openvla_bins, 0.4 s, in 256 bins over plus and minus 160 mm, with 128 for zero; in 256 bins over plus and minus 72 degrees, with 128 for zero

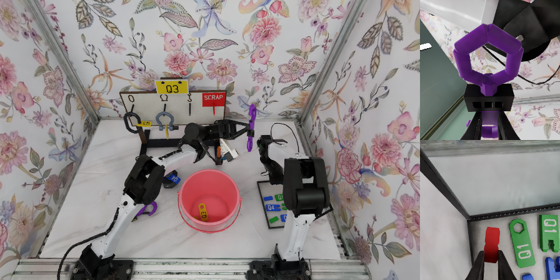R 309 173 928, 51 57 64, -5 76 -64, 15. L 130 -46 764, 91 -13 -40, 41 7 91, 20. Camera 880, 1 -64 -77

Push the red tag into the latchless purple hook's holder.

107 104 79 143 107 136 0 128 128 128 128 128 128 0
